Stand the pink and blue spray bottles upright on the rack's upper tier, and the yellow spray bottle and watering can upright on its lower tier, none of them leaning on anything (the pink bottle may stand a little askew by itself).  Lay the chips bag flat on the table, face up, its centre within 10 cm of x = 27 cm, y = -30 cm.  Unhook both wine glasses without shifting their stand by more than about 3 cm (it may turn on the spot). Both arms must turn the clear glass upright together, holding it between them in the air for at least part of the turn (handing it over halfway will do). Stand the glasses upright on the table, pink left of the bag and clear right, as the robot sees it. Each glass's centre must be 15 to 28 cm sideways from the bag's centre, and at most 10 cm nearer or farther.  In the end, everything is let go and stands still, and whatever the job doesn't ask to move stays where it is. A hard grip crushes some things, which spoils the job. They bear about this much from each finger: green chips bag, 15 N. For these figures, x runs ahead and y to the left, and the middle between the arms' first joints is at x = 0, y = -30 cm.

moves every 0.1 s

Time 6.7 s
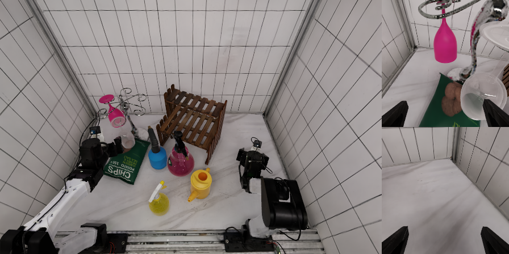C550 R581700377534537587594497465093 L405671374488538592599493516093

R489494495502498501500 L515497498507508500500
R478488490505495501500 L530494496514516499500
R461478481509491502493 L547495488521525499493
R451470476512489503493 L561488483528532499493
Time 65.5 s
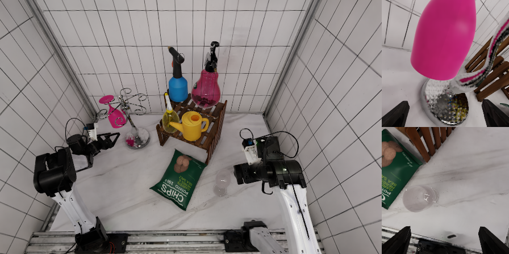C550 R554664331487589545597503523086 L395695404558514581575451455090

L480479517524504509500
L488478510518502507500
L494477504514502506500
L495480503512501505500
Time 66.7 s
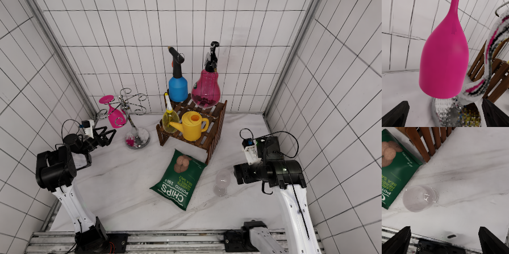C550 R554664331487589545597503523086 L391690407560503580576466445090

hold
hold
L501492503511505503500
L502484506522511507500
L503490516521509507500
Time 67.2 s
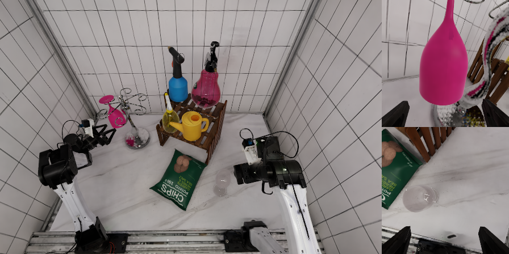C550 R554664331487589545597503523086 L390689410563496577574474438090

L505496522515505505500
L516499528507501502500
L524502534502499500500
L531504531
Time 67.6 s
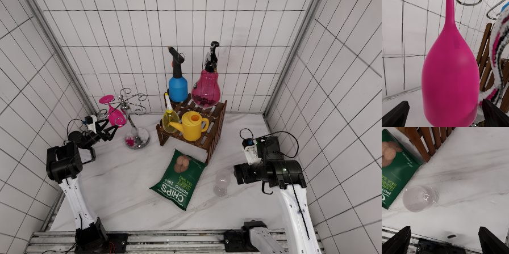C550 R554664331487589545597503523086 L392688417566491574573483433090

L527506526498499499500
L514507515
L505506509498498500500
L500505505
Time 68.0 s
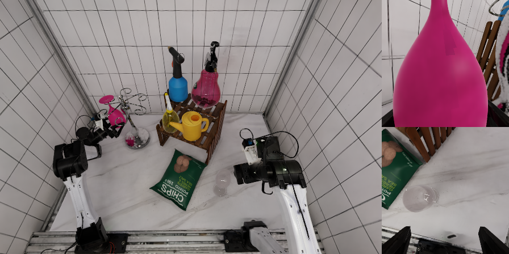C550 R554664331487589545597503523086 L400688422568491572571482431090

L500504504
L500505504
L500505504
L500505504
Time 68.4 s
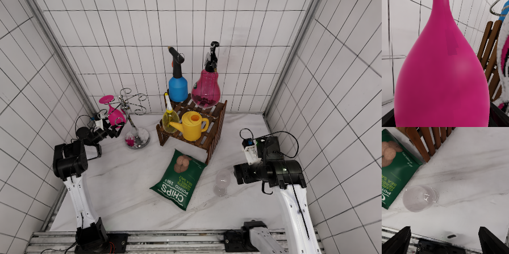C550 R554664331487589545597503523086 L400688422568491573571482432090

L500504503
L500503502500498500471
L500502501500499500471
L500501501500500500482
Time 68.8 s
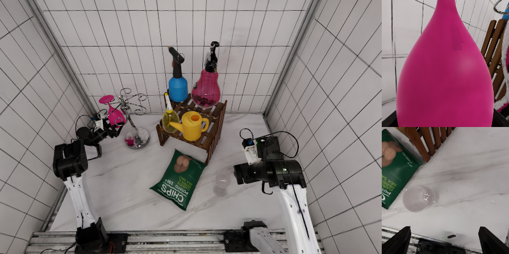C550 R554664331487589545597503523087 L399689423567492574572483433081

L500501500500500500482
L500501500500500500482
L498497502500500501490
L496493503501501503490
L493490506504501508490
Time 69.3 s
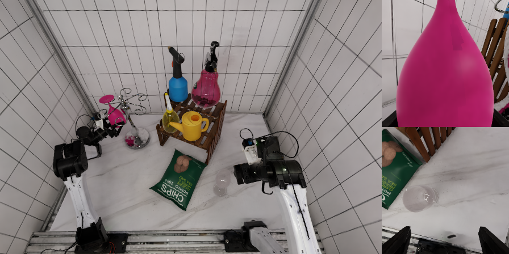C550 R554664331487589545597503523087 L399689424567492574573485433081

L491487507507502512490
L490485506507501511490
L489484504507501508490
L492488501505501505490
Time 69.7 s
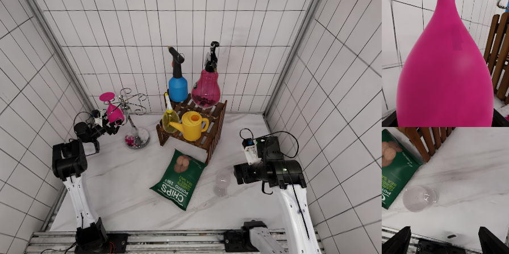C550 R554664331487589545597503523087 L396686427567494574574495433081

L495489499504501503490
L497493498502502502490
L498493497
L498493497
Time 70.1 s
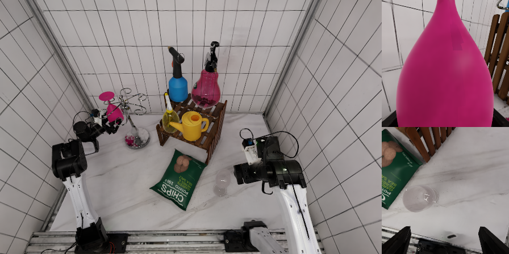C550 R554664331487589545597503523087 L396686427567494574574496433081

L498493497
L498493497
L499493498
L499494499
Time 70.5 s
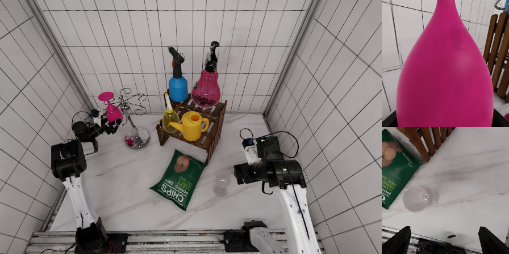C550 R554664331487589545597503523087 L395685426568494573573497432081

L500494499
L501495500
L501495500
L501495500
L501496500
L501496500
L501496500
L501496500
L501496500
L501496500
L501496500
L501496500
L498496494
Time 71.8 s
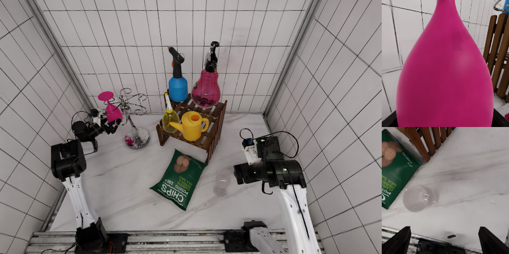C550 R554664331487589545597503523087 L395684426568494573573498431081

L497496489502501500490
L497499486
L496504485500499499490
L498508485
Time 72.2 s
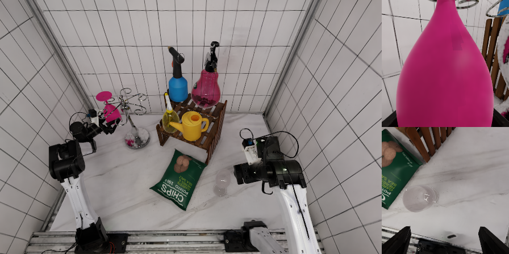C550 R554664331487589545597503523087 L395682424569492572573501431081

L501507486
L504506487
L505505488
L506506490
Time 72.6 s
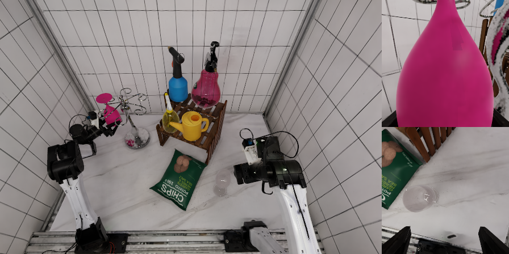C550 R554664331487589545597503523087 L396682420568493573573500431081

L507506493
L508507495
L509507495498499499490
L508507496
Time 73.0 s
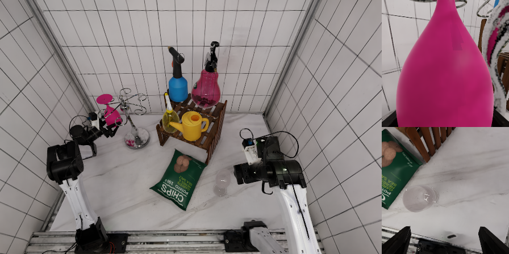C550 R554664331487589545597503523087 L397682419568493573573499431081

L507506497
L504506498
L503508498
L503508498
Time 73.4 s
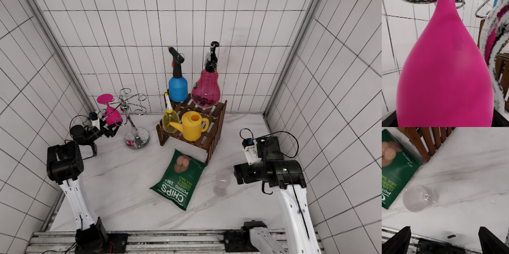C550 R554664331487589545597503523087 L398682419568493573573499431081

L503508498
L503506499
L501503500
hold
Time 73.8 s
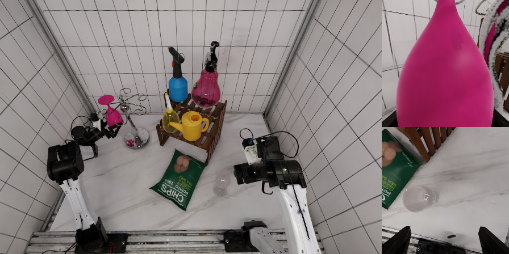C550 R554664331487589545597503523087 L398683418568493573573498432081

hold
hold
hold
L508501500500499500490
L516501500500498500490
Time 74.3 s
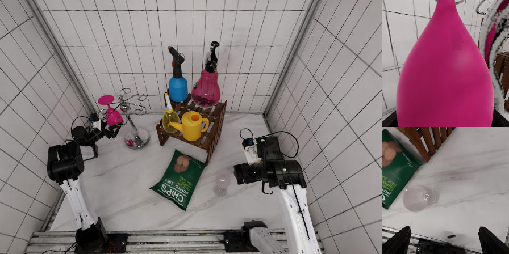C550 R554664331487589545597503523087 L399684418567494574574497433081

L521501505
L521498510500500500490
L515499515
L511501520
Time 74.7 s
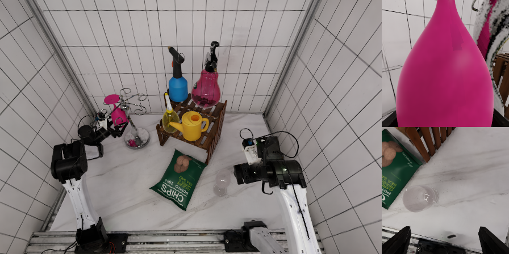C550 R554664331487589545597503523087 L405684420567493574574498433081

L507503524
L503509526497500499490
L499517525494501499490
L495521525493501498490
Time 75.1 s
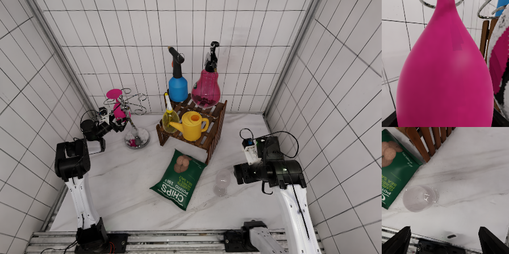C550 R554664331487589545597503523087 L408679426568491573574501432081

L488521524493501499490
L484520522494501499490
L480519518494502499490
L476519514494503499490
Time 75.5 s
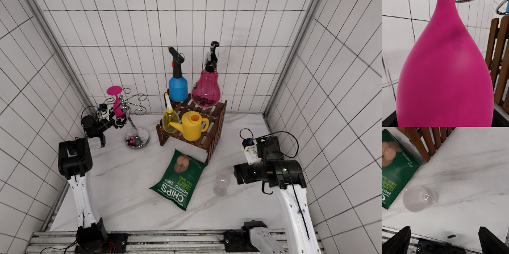C550 R554664331487589545597503523087 L405680433568492573573501432081

L467518510495503498490
L462518507495503498490
L461518499495503498490
L463517493495503498490
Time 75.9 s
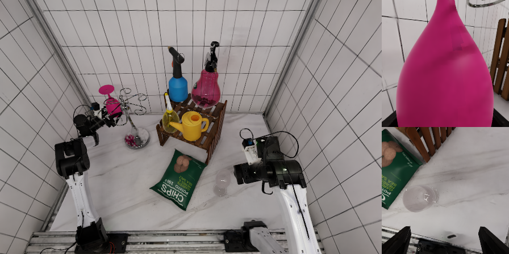C550 R554664331487589545597503523087 L395680435568491573573503432081

L467516486495503498490
L470515482495504498490
L478517474485505492490
L485521468474506485490
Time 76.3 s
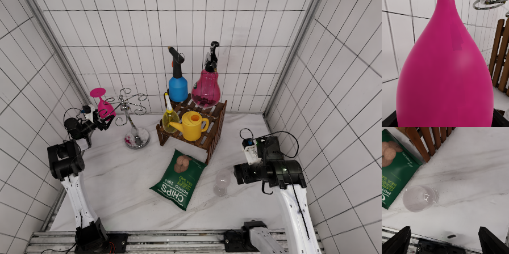C550 R554664331487589545597503523087 L385682431568493573573500432081

L497516463463506478490
L505503462459506475490
L514495460456506472490
L518497459453506470490
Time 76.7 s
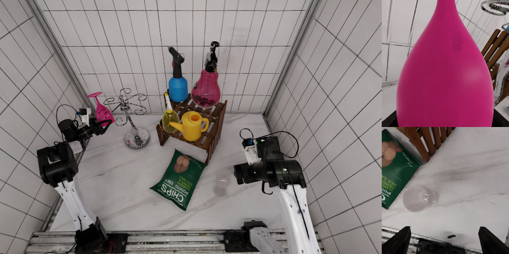C550 R554664331487589545597503523087 L386683418570506571566457439081

L521503457450505469490
L523508456448505468490
L526508453447504467490
L530505451448504467490
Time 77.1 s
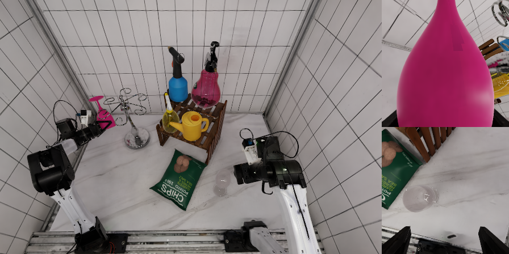C550 R554664331487589545597503523087 L392682407573518566550420466081

L532502448448504467490
L534498447449504467490
L537495447449504467490
L540492446449504466490
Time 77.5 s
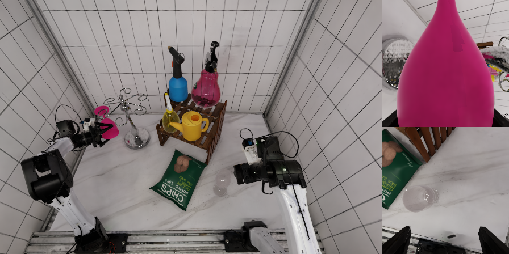C550 R554664331487589545597503523087 L400681394578526556527404507081

L540490445448503466490
L540486445448502466490
L539483446449502467490
L539481446449502467490
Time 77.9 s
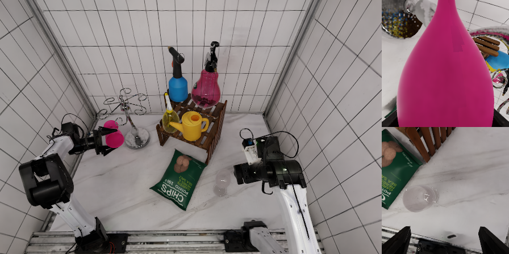C550 R554664331487589545597503523087 L411678381585529543505412548081

L539480447448501467490
L538478448447501467490
L537477450447500467490
L535476452447500467490
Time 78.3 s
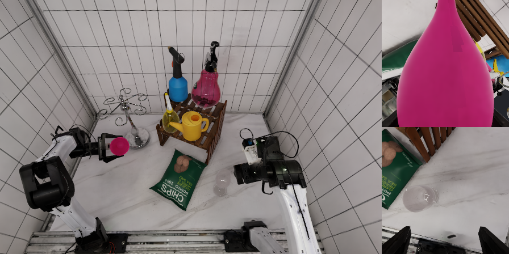C550 R554664331487589545597503523087 L421675367592526530491441580081

L534479454447499468490
L532479457448498469490
L527489465455498473490
L522496473463497477490
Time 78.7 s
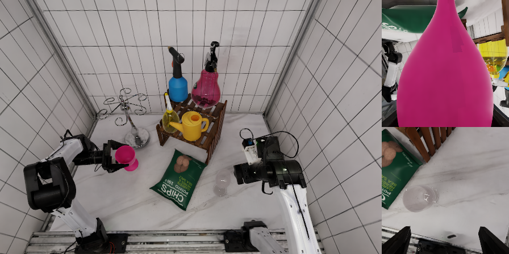C550 R554664331487589545597503523087 L431674355597517519485478596081

L514509484472496483490
L508519491478496487490
L503512499484496490490
L501503503487496490490
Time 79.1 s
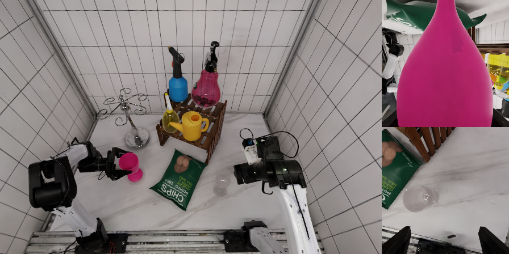C550 R554664331487589545597503523087 L433680350598514516485491598081

L501497504488496491490
L501494503489496491490
L501493503489496491490
L501493503488496491490
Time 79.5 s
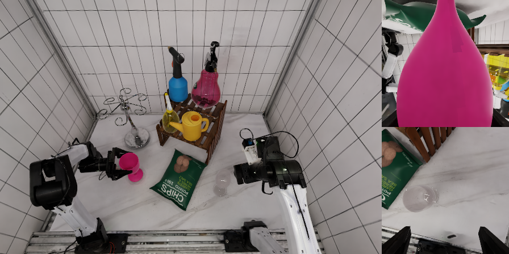C550 R554664331487589545597503523087 L433681351598513517484491598081

L501494502489496492490
L501493501491497494490
L501494500493498496490
L501496499494499497490
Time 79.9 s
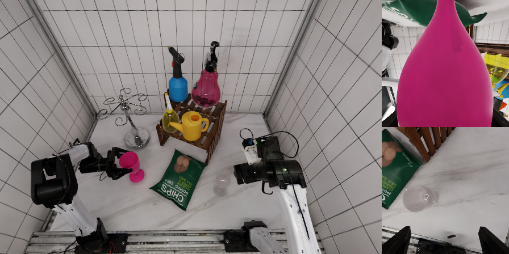C550 R554664331487589545597503523087 L433680351598508519481499598081

L501498498496500499490
hold
hold
hold
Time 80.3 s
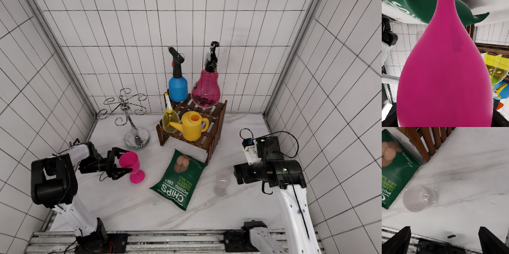C550 R554664331487589545597503523087 L434679351598508519480502598081

hold
hold
L500508500502500501490
L499515501503500501490
L500519501503500501490
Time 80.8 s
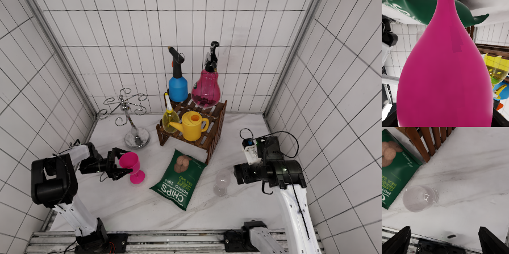C550 R554664331487589545597503523087 L434681351598508519480503598081

L500521501
L499515500502500501490
L500509500
L500505500
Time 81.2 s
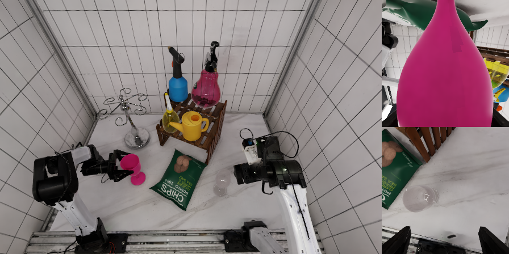C550 R554664331487589545597503523087 L434684351598508519480503598081

L500504499
L500503499
L500503499
L500502500501501500514
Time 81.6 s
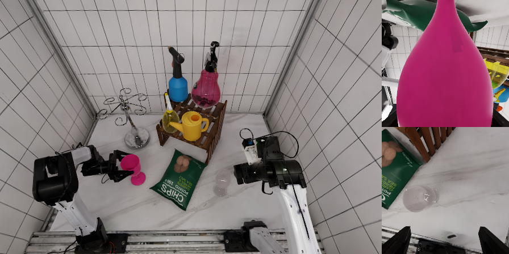C550 R554664331487589545597503523087 L434685351598508520480502598082

L499501500501501500512
L500501500500501500511
hold
L499498501
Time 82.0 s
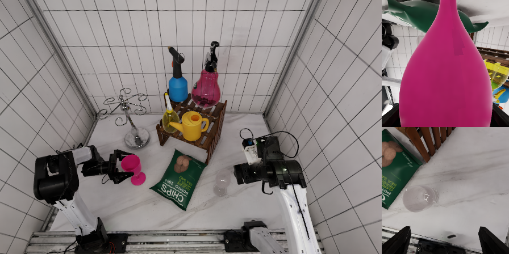C550 R554664331487589545597503523087 L434685351598508519481502598092

hold
L496498499500499501500
L493497497499498502500
L490495497498497502500
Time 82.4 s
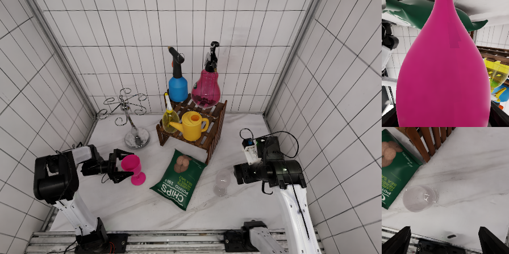C550 R554664331487589545597503523087 L433684351598508519480501598092

L488493496498496503500
L486490494498496504500
L485488492498496504500
L474484488495495507500
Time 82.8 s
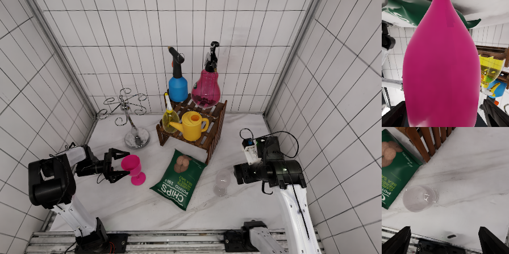C550 R554664331487589545597503523087 L429681351596510524475502597092

L464480486493493510500
L458472489499488512500
L458466491504484511500
L475476492501489507500
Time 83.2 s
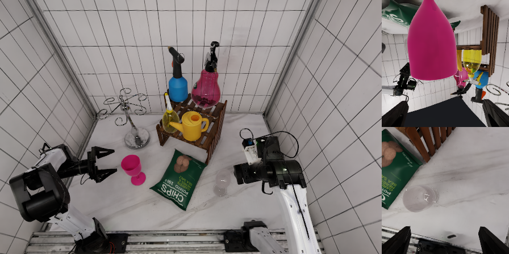C550 R554664331487589545597503523087 L415673349590519539461494592092

L488488494498494503500
L498499496495499500500
L500501497495500500500
L500501497496500500500
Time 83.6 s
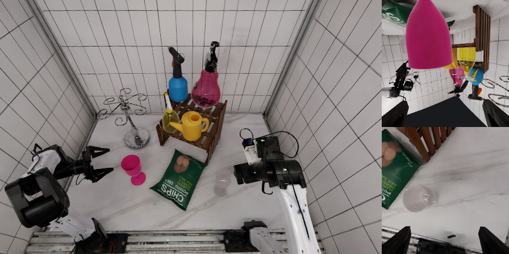C550 R554664331487589545597503523087 L413671349589520542458493591092

L500501497496500500500
L500500497
L501500498
L501499498
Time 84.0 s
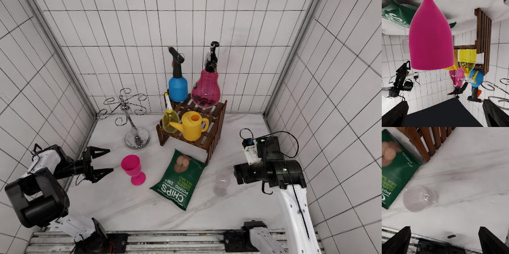C550 R554664331487589545597503523087 L413671348589521541459496591092

L501498499
L500498499
L501498499
L501498499
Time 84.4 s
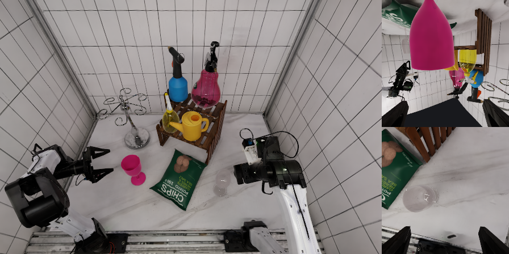C550 R554664331487589545597503523087 L413671348589521541459496591092

L501498499
hold
hold
hold
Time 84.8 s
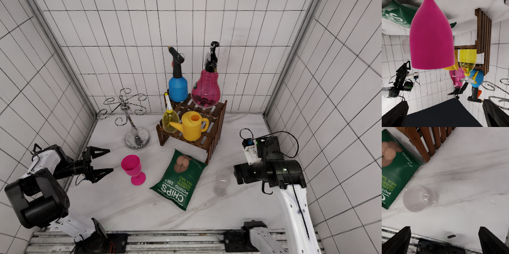C550 R554664331487589545597503523087 L413671348589522541459496591092

hold
hold
hold
hold
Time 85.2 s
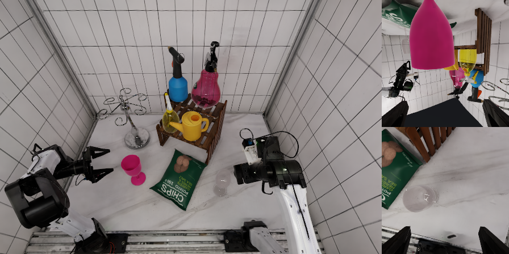C550 R554664331487589545597503523087 L413671348589522541459496591092

hold
hold
hold
hold
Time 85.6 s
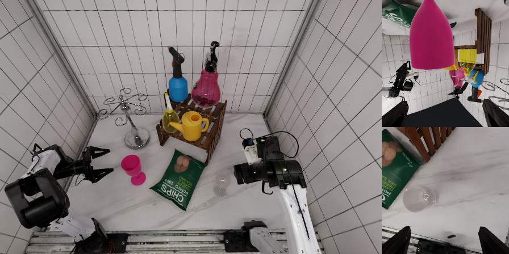C550 R554664331487589545597503523087 L413671348589522541459496591092

hold
hold
hold
hold
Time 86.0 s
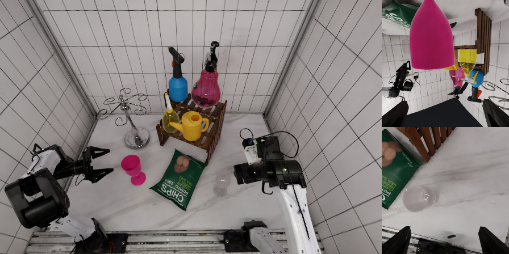C550 R554664331487589545597503523087 L413671348589522541459496591092

done
